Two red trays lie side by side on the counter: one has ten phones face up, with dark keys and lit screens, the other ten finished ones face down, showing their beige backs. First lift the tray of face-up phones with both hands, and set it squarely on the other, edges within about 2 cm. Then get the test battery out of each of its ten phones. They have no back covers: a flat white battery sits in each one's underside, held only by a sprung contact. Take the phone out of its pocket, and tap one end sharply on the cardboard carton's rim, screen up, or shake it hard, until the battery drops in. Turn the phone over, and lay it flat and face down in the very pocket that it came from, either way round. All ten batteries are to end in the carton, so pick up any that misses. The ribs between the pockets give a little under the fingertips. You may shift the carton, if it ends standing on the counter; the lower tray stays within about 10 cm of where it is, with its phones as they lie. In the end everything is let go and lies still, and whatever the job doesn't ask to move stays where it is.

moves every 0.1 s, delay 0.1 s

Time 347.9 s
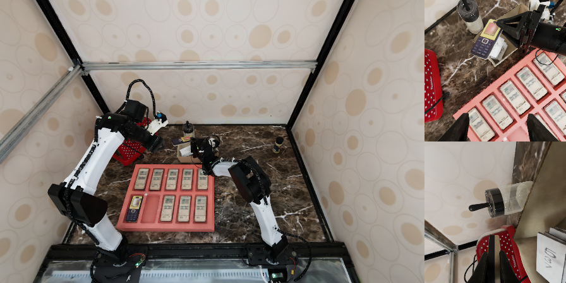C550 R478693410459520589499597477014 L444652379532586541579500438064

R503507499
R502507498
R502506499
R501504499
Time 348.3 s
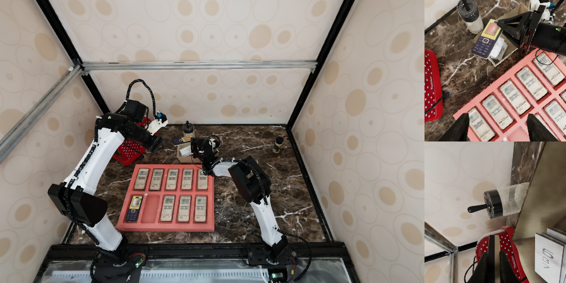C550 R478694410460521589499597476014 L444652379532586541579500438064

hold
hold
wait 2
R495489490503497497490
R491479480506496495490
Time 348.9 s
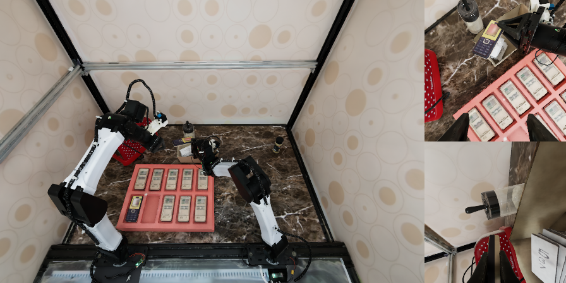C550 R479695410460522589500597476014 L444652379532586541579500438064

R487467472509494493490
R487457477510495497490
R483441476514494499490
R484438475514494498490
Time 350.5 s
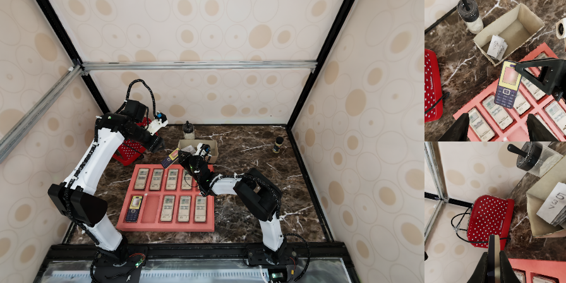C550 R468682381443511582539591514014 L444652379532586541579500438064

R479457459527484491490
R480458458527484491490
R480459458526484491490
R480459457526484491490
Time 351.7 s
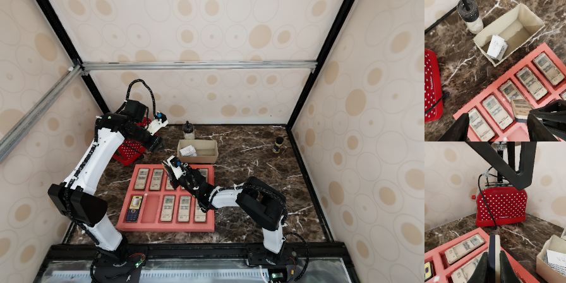C550 R457672362422504562561486578014 L444652379532586541579500438064

R499471493570496452490 L516502488
R499471493566496455490 L521503485
R499471493560496460490 L522501486
R499471493552496467490 L517500490
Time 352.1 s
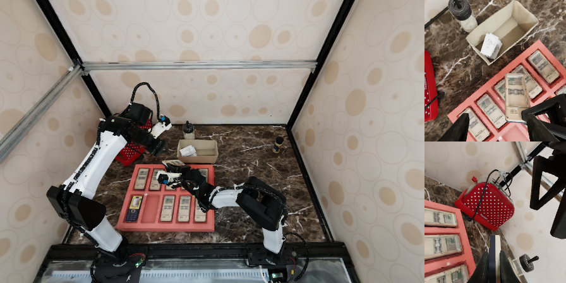C550 R455669360421507561531419550014 L449653375532586539577500437064

R499471493537496479490 L509501496500497499500
R499472493531496484490 L507501497
R499471493527496487490 L507501498
R499471493526496488490 L509502496
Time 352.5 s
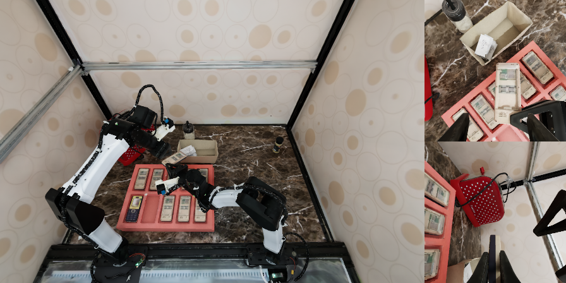C550 R454669358421509561503402519014 L452653373532586540578500437064

R499472493525497489490 L509501495
R499472492524497490490 L508500495
R499472493524497490490 L508500496
R499471493520497493490 L507500497
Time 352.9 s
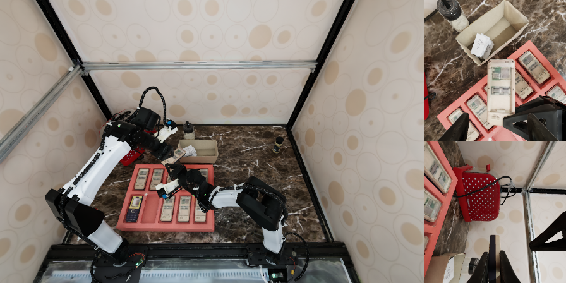C550 R453669357422510562486401498014 L455654371532586540578500437064

R499471493514497498490 L505501499
R499471493510497502490 L502501500
R499472493507497504490
R499471493505497506490
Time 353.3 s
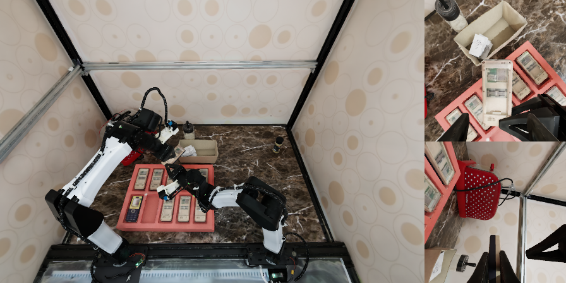C550 R453670357422511562477403488014 L456654370532586540578500437064

R499471493504497506490
R499474494504497506490
R498482495503498505490
R498492496501498503490
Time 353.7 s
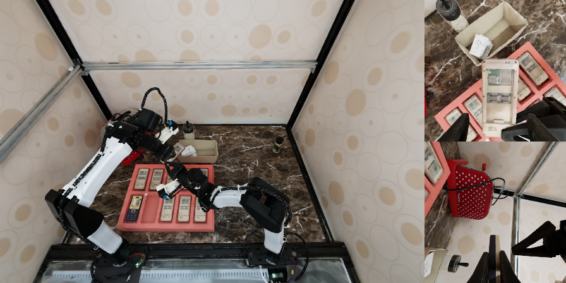C550 R454664356421505561481403484014 L456654370532586540579500438064

R498500498
R499502500
R499503501
R500502501
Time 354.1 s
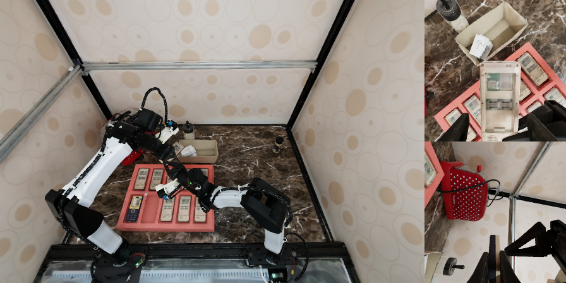C550 R453662355420503560483403482014 L456654370532586540579500439064

R500502501
R500502501
R500502501
R500502501
R500502501
R500502501
R500502501 L503511502499500502500
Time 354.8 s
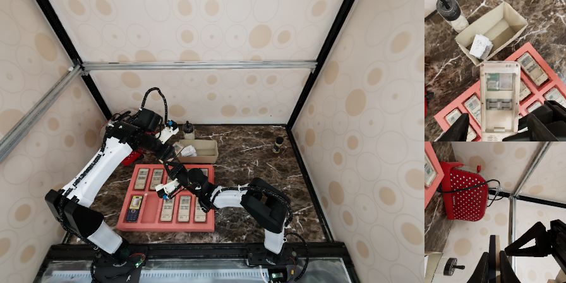C550 R453662355420503560483403483014 L456654370532586540579500439064

R500502501 L506522503498500503500
R500502501 L505520503498500503500
R500502501 L503513504
R500502501 L501505506
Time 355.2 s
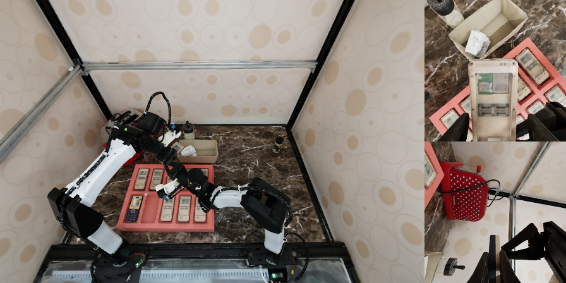C550 R453662355420503560483403483014 L457658369531587539578500438064

L501505505
L501506504
L501506503
L500506503498500501474
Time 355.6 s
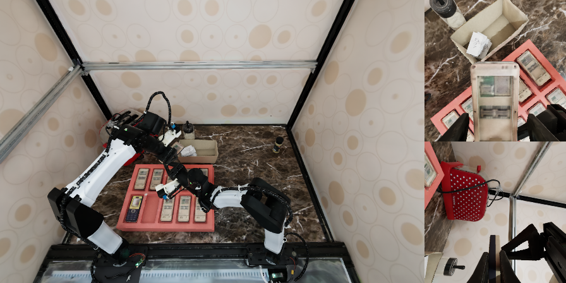C550 R453662355420503560483403483014 L458658370530587540578501438064

L500506502498500501474
L500504502499500501486
L501503501499500500491
L501503501499500500491
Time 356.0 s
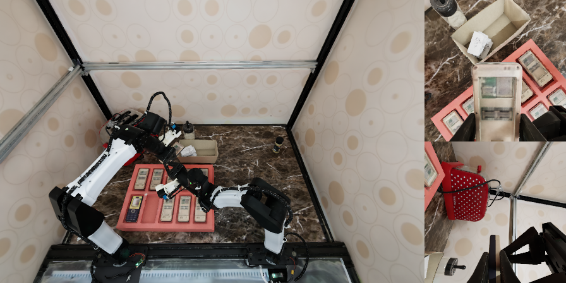C550 R453662355420504560483403484014 L457659371530587540579501438047

L501502501499500500491
R500499500501500499515
R500499499501500499515
R499498499501500499513
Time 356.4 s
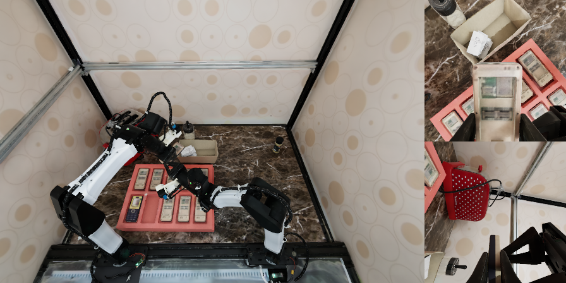C550 R453663355420504560483403484021 L458660371529587539579501438047

R499498499 L499496498
R499498499 L499494497
R499498499 L499494497
R510498491500500501528 L499494498
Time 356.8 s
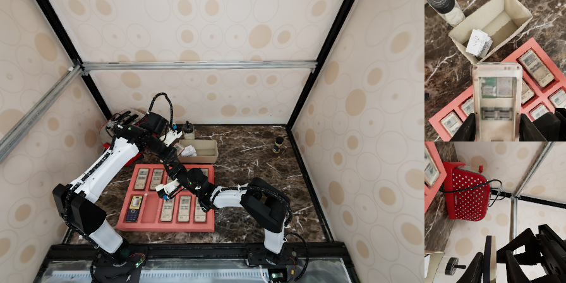C550 R453663355420504560482403483027 L458661372529588538579501439047

R520499482500500501528 L499495498
R531497480500501502515 L499495497
R537491482500501505500 L499495498
R534492495494502510500 L500496498
